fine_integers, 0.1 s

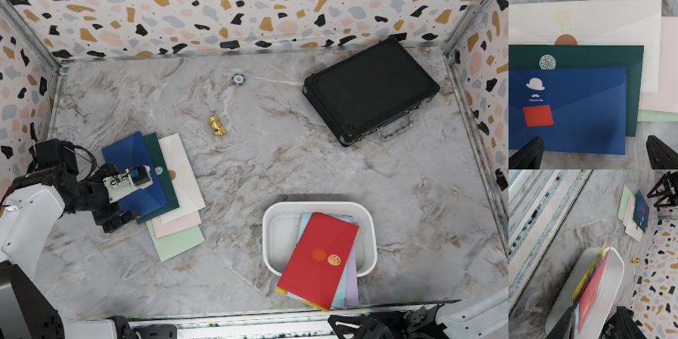R 20 -109 155, 51 60 -62, 47 42 78, 34. L 307 307 64, 23 -37 -90, -92 -37 -9, 85. Camera 51 38 828, 38 -2 -93, -5 -100 0
1976,-10929,15483,10050,24130,12024,3387,30746,30746,6373,23894,-16446,6139,8538

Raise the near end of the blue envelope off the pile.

3552,-9662,19126,11344,23975,10896,3410,30746,30746,6373,23894,-16446,6139,8607
